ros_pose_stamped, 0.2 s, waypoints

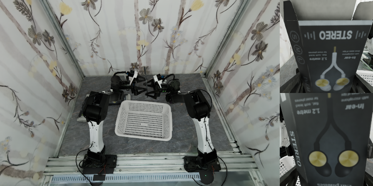R 411 27 199, -14 99 10, 98 15 -14, 95. L 413 35 244, 0 -100 8, -100 1 4, 88. Camera -155 44 883, 61 3 -79, 2 -100 -2
right_pose: {position: {x: 0.4109, y: 0.0268, z: 0.1989}, orientation: {x: -0.475, y: -0.474, z: -0.447, w: 0.591}}
right_gripper: {position: 0.0950}
left_pose: {position: {x: 0.4134, y: 0.0351, z: 0.2441}, orientation: {x: 0.488, y: -0.472, z: 0.508, w: 0.530}}
left_gripper: {position: 0.0885}

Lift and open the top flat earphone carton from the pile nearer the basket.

right_pose: {position: {x: 0.4102, y: 0.0270, z: 0.2018}, orientation: {x: -0.471, y: -0.474, z: -0.450, w: 0.592}}
right_gripper: {position: 0.0617}
left_pose: {position: {x: 0.4133, y: 0.0351, z: 0.2441}, orientation: {x: 0.488, y: -0.472, z: 0.508, w: 0.530}}
left_gripper: {position: 0.0852}
